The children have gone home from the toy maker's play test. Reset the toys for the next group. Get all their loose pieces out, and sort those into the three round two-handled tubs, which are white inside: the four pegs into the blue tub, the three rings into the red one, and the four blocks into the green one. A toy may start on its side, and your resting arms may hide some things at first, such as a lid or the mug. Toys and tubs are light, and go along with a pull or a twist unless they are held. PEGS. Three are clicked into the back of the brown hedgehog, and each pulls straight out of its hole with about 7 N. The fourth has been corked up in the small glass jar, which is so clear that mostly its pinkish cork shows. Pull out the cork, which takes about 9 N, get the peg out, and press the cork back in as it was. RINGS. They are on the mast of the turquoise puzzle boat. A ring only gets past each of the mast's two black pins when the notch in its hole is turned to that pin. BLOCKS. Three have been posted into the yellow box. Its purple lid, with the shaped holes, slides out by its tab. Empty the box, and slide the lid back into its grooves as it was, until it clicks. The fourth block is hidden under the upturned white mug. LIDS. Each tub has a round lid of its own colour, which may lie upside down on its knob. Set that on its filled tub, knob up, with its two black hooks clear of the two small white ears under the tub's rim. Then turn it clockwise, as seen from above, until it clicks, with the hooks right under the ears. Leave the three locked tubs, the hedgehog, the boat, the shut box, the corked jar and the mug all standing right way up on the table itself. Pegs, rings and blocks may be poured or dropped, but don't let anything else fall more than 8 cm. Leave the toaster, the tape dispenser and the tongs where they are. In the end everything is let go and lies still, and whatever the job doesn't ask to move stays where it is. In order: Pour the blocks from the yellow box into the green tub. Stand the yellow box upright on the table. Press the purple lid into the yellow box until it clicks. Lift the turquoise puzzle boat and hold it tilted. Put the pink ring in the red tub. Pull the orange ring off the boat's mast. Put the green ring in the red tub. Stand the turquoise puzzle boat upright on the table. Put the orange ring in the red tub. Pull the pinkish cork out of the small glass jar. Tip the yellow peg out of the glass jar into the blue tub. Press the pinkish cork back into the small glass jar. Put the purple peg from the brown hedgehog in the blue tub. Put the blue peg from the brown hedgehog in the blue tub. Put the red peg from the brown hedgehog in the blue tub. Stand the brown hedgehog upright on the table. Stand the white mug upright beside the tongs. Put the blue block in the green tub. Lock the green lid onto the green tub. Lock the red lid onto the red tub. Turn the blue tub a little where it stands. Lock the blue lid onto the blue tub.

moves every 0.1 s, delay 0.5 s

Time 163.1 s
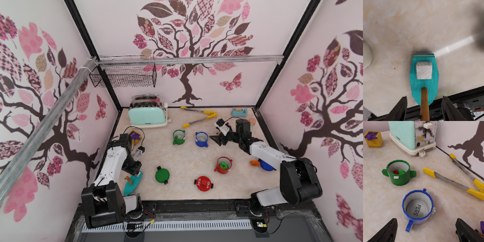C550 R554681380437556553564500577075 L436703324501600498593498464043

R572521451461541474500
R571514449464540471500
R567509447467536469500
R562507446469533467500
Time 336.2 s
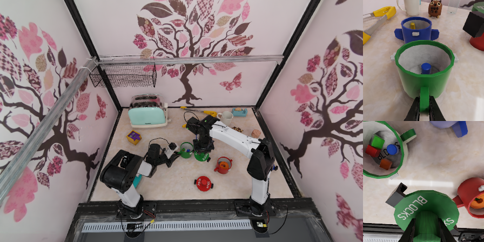C550 R529686349495600496599505509028 L503711355583537542548492413010

L517501499506508493491
L508502498504505495491
L505504497503504496491
L504502496501503498491
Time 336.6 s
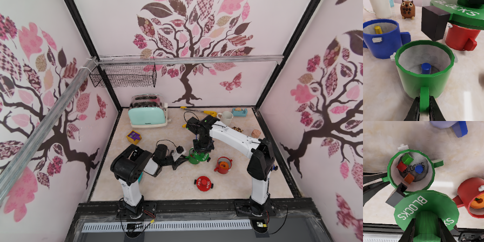C550 R529686349495600496599505509028 L515714351591533527531491405010

L503501496500503499491
L502501496
L502501496
L502501496
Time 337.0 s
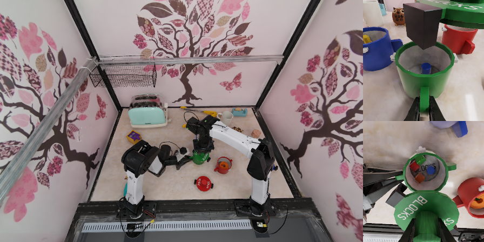C550 R529686349495600496599505509028 L519715351593527524527495404010

L502501496
L502500496
L502501496
L501500497
L501500498
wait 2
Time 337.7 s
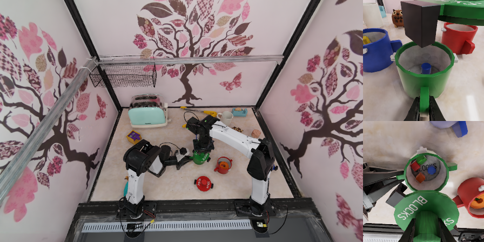C550 R529686349495600496599505509028 L519715351594526524526495404010

hold
hold
R500506508499502501490
R500512516498503502490
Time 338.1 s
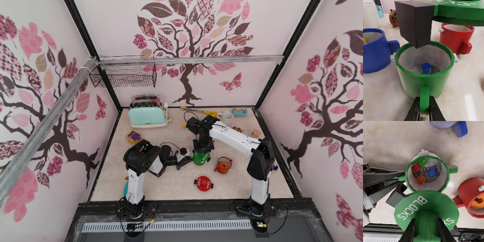C550 R529686349495600496599505509028 L519715350594526522524494403010

R500517522498504502490
R500523525498505501490
R500528519497503499490
R499529511
R499522506
R500518504
R502516502
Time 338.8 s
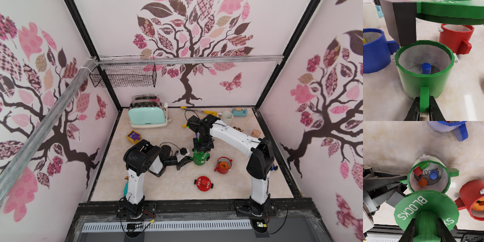C550 R529687353492600496600508505028 L519715350594526522524494403010

R503515501498499498490
R504515501497499498490
R504515500497499498490
R504513501498500498490
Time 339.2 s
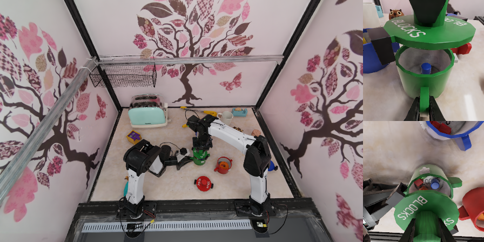C550 R528691355491600496600509504028 L519715350594526522524494403010

R503509501
R501504501
hold
hold
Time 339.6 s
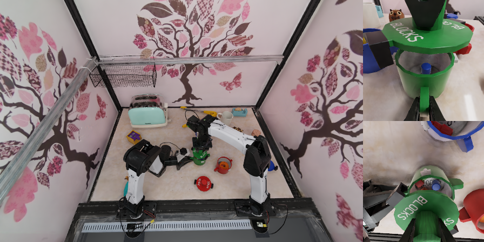C550 R528692355492600495600509504028 L519715350594526522524494403010

hold
R501504500
R500508500
R500511500
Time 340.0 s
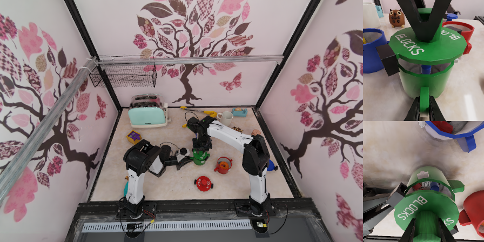C550 R529695356493600494600508504028 L519715350594526522524494403010

R500512500
R500513501
R499513501
R501511503
R504510505500500499490
R503509503
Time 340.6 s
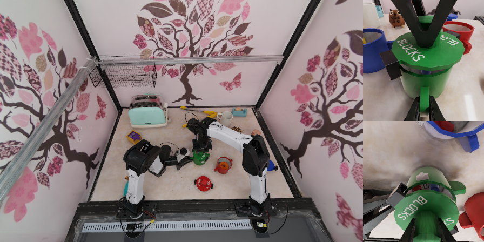C550 R529697355493600494600507504028 L519715350594526522524494403010

R502509502
R499509499
R496509496
R497509497
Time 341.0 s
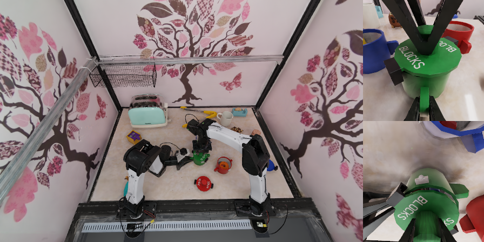C550 R529699355492599493600508504028 L519716350594526522524495403010

R500509500
R501509501500510498490
R502509501500520498490
R502509501500527498490
R501509500499530498490
R500509499499531498490
R499509499499531498490
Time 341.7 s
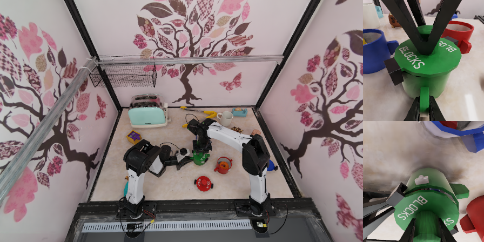C550 R529699355492599493600508503028 L519716350594526522524495403010

R499505498499529499490
R499503498499528500490
R498502498499527500490
R498501497499526501490
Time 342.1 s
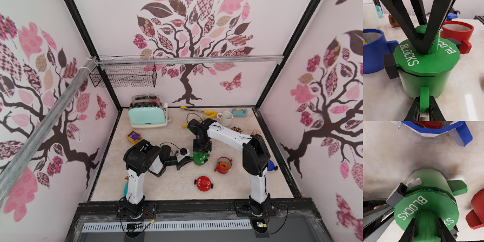C550 R530700356492600495598507479028 L519716350594526522524494403010

R498501497499523501490
R498501497499519501490
R498501497500513501490
R498501497500509501490
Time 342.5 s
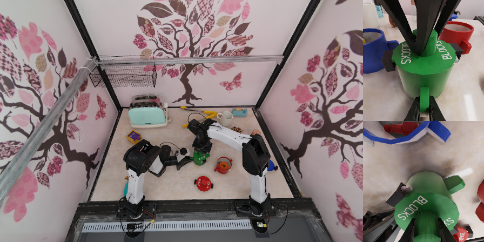C550 R531700356492600497590506457028 L519715350594526522524494403010

R498501498500509501490
R498501498500509501490
R497501497499509501490
R498501498499508501490
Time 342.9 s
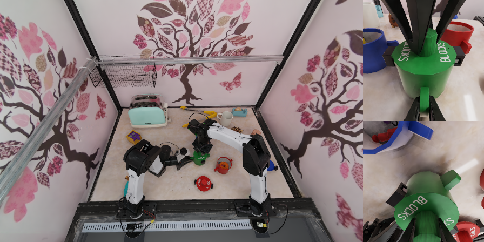C550 R531700356492600498583506444028 L519715350594526522524494403010

R498501499499508501490
R498501499500507501490
R498501499500507501490
R498501500499506501490
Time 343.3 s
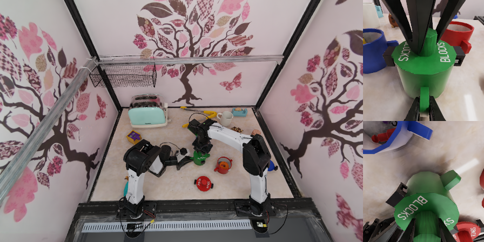C550 R531700356492600498582506444028 L519715350594526522524495403010

R498501501499505500490
R497501501500503501490
R497501501500503501490
R497501501500503501521 L499500502500499500525
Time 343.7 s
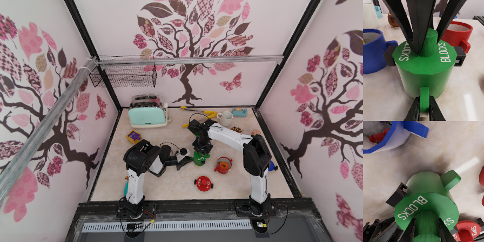C550 R531700355492600498581506442028 L520715350594526521523495403010

R497501501500503501521 L499500502500499500525
R498501501500499500519 L500500500500499500519
R503500500500493498500
R505500499500490497500
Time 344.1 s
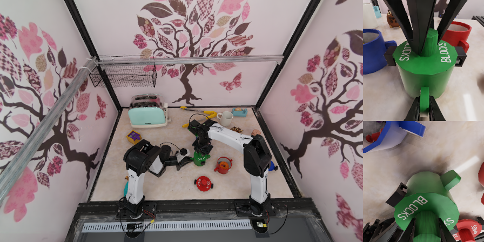C550 R531700355492600498580505441028 L520716350594526520523494403010

R505498499500490498500 L500499498
R505489499501489498500 L497492496502502499500
R505481499501489498500 L493486495502503499500
R504471500501490498500 L489478495502503499500
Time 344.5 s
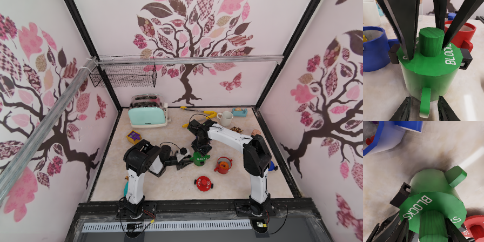C550 R529701355488599499572508431048 L519716351594527523526493404033

R505465501501491499500 L486474495502503499500
R506469499501493498500 L486481496
R507476496500493498500 L488489495498501501500
R508485496500494498500 L492499494497501502500
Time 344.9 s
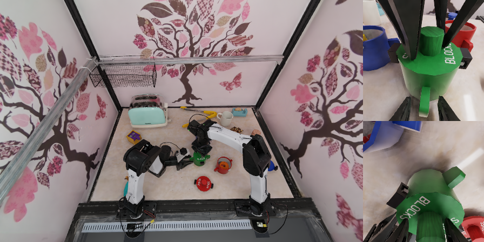C550 R530700355490599498575506434048 L519715350594527522525493403033

R506490497500495498500 L494503495497501502500
R505492499501495499500 L496504497
R503492501502495500500 L497502498
R502493502502495500500 L497501499
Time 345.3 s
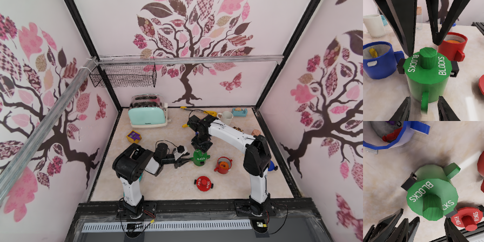C550 R529692355489599498577507437048 L516706350594524523525496403033

R502493502502495500500 L497500499
R502493502502496500500 L498499499
R502495501502497500500
R502496501
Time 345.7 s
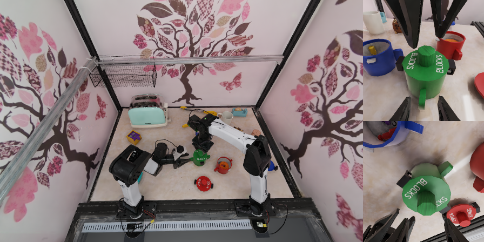C550 R530691354491600497578505437048 L515707349594526522525494403033

R501496500
R500496500
R500497500
R500497500
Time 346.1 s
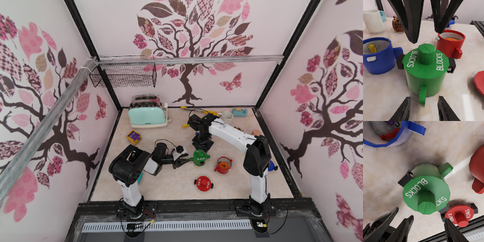C550 R531690355492600497580505440048 L514707349594526522524494403033

R500497500
hold
hold
hold
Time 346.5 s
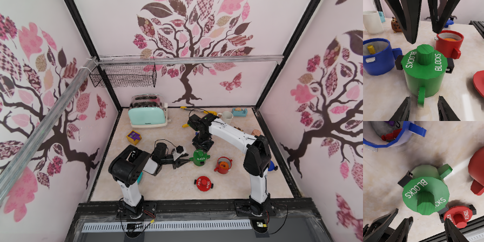C550 R531690355492600497581505441048 L514707348594526521524494403033

hold
L495496495494498499500
L491491489487496499500
L489489483483492502506
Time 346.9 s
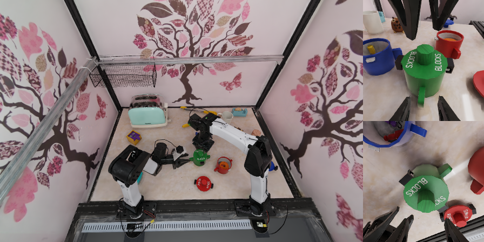C550 R531689355491600498581506441048 L514707348594526521524494403033

L491490480480490505506
L494497475479487511510
L497505472478485516508
L500512468479485522511
L500517468480483526508
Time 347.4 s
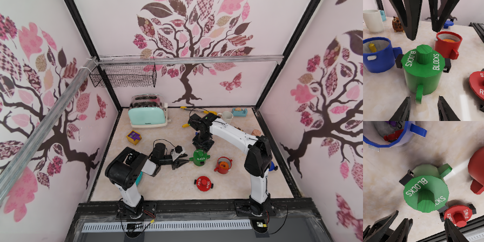C550 R531689355491600498581506441048 L512703346594526523526489404036

L504517469483483529511
L506512471487482531507
L511511470490484533508
L514510469493485535505
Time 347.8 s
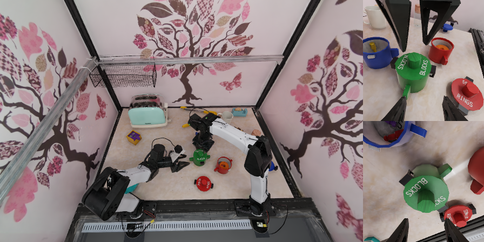C550 R531689355491600498581506441048 L513696337589536527536480409049

L516513472495488535500
L516517475496490535500
L509517485498491529500
L504514491499493523500
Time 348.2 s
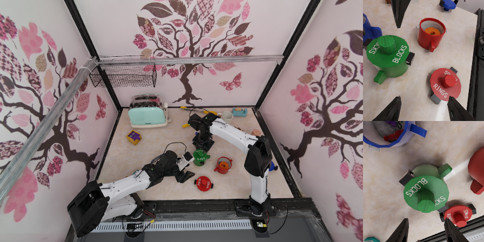C550 R531689355491600498581506441048 L519697323575560526546480413061

L496510498500494515500
L494507501501495509500
L495504502502496506500
L498503502502497504500
